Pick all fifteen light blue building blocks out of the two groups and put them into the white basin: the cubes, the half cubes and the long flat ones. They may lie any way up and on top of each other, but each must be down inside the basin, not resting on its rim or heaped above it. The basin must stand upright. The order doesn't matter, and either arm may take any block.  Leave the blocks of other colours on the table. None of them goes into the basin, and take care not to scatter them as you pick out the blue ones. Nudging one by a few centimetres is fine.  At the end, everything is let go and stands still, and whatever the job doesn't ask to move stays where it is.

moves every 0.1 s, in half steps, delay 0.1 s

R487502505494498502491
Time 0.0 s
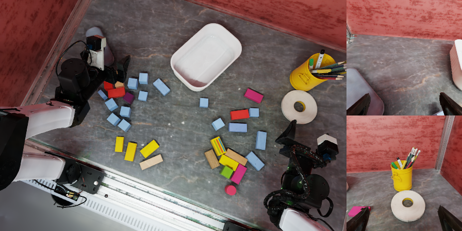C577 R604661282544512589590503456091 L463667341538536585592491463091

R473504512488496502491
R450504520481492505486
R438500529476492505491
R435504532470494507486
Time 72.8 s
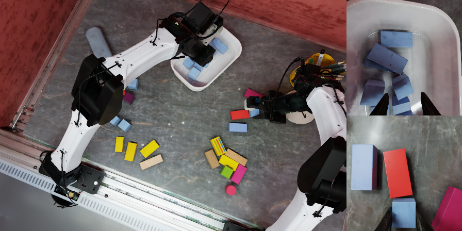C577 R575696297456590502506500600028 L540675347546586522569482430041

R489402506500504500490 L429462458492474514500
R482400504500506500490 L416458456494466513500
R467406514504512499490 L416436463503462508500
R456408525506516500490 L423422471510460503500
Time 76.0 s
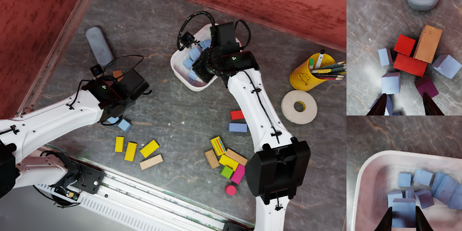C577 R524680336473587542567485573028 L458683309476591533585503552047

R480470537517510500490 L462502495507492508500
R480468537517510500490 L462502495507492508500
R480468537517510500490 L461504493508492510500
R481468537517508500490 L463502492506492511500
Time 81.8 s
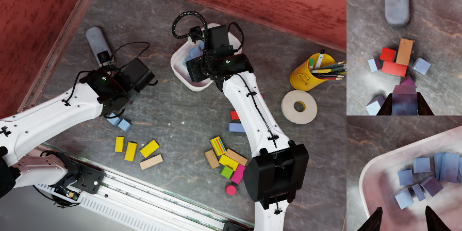C577 R525678331480589542592502539060 L468672316482590540593503536030

R553444459508520497511 L602474541506542487490
R553446459509520497508 L606474544506542487490
R553446459510522498512 L605474542508544486490
R552450455510522498508 L608474544508544486490
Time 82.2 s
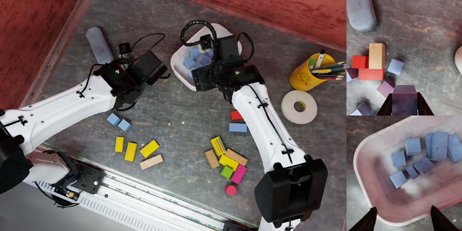C577 R532678323485590541595502531074 L482672321493590542598500518030

R553452457510520498500 L608474544508544486490
R553456457512520498500 L610472545507544485490
R553460457511520496500 L612472544507544485490
R553466457509520497500 L611470542509546484490
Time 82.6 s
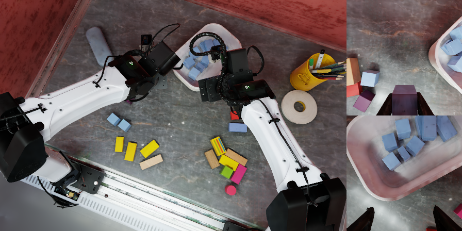C577 R538678314488591541597502523078 L495671327504590543600496498030

R551466460509520497500 L611470542509546484490
R553470457509520497500 L613470540509546484490
R554472455509520497500 L614470539509546484490
R552474455509520497500 L614470539509546484490
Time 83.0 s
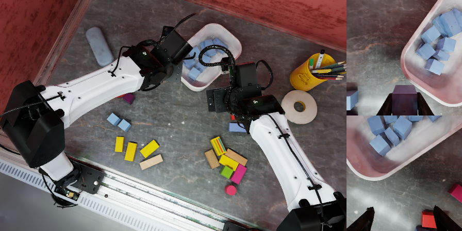C577 R544679306492591540599502515078 L509671332516590541597492479030

R552476455509520495500 L612470538509546484490
R552480455509520495500 L612468538508546482490
R552492451509520495500 L611470536508546482490
R555500448507520495500 L609470535506546483490
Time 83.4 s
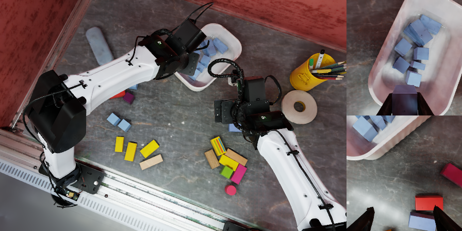C577 R551681297496592540600501507078 L524671337529588538591488459030

R543492465509516495500 L580474522506534487490
R539490473509514497500 L570478517505532490490
R534488477511514496500 L562480513505530490490
R536492472509514497500 L567480520504528488490
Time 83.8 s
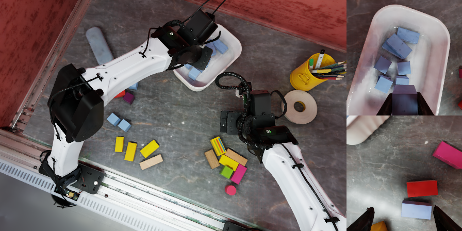C577 R556685290499592539600501501078 L535670341537586534583486446030

R529486481509510495500 L553482510503522490490
R524488489509508495500 L545482507503520490490
R521490494511506496500 L541480506504518492490
R521494492509506495500 L544478509505518490490
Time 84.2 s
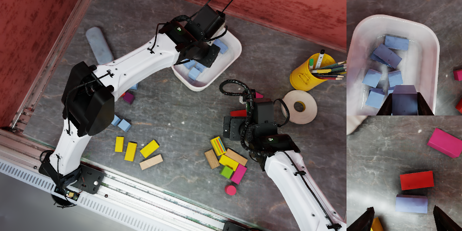C577 R558688287500592539600501498078 L540671342541586531578485439030

R521494494509506495500 L542478510503516490490
R518488498511506496500 L536480506503516490490
R518490498509506497500 L534480507503514490490
R518490496509506495500 L532482507503514490490
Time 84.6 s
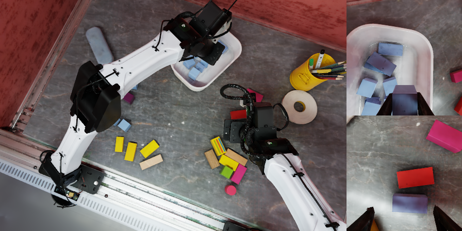C577 R559691285501592539600501497078 L544671343544585529574484435030

R518488498509506495500 L535480508503512490490
R517486500509504495500 L528480507504510492490
R515482501507504495500 L520480503504508492490
R513478502507504495500 L517480500502506493490
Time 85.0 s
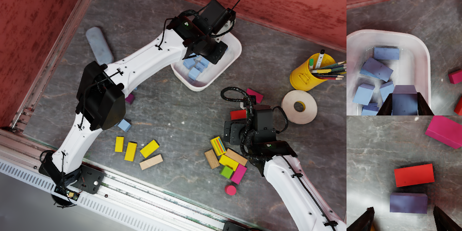C577 R559692285501592539600500496078 L546671344545585527572484432030

R513480502507504495500 L518478502503504490490
R513480502507504495500 L518478502503504490490
R513478502507504495500 L518478504503504490490
R513480500507504495500 L517478505504504492490
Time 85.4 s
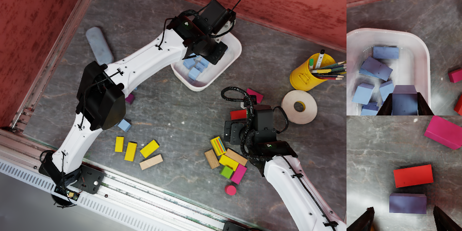C577 R560691285502591540600500496078 L546671343545585526571483432030

R510486498 L515480505504502492490
R506496498 L510490503
R504502499 L504500501
hold
